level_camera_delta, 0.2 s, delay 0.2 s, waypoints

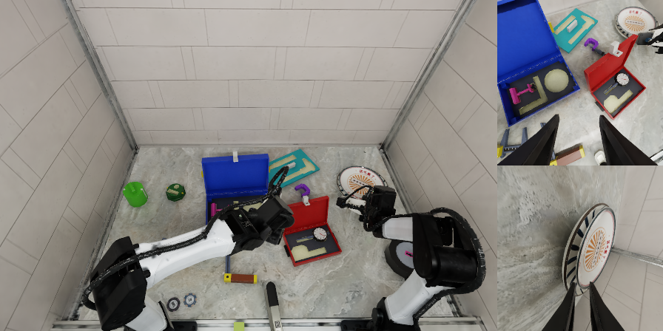R 443 835 541, 21 62 76, 15 -78 60, 18. L 66 714 389, 27 76 59, 91 -1 -40, 57. Camera 886, 1 76 65, 100 -1 0

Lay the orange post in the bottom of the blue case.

R497478443488513512530 L500500500499500500499
